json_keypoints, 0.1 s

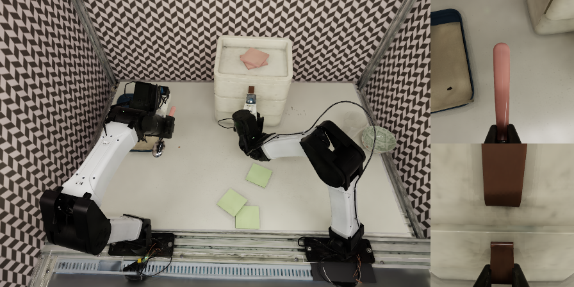R 457 -39 119, 96 -8 -28, -8 -100 1, 20. L 317 239 201, 57 -12 -81, -20 -98 0, 10. Camera -198 47 859, 57 4 -82, 3 -100 -2
{"right": {"points": [341.9, -29.4, 152.6, 458.5, -19.7, 119.2, 455.1, -59.3, 119.6]}, "left": {"points": [248.8, 253.0, 298.6, 314.3, 224.4, 201.0, 320.4, 253.8, 201.1]}}

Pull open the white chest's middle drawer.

{"right": {"points": [307.6, -28.7, 152.4, 423.3, -30.8, 119.1, 421.3, -50.7, 119.3]}, "left": {"points": [248.6, 253.1, 298.7, 315.2, 229.3, 201.2, 319.3, 248.9, 201.3]}}
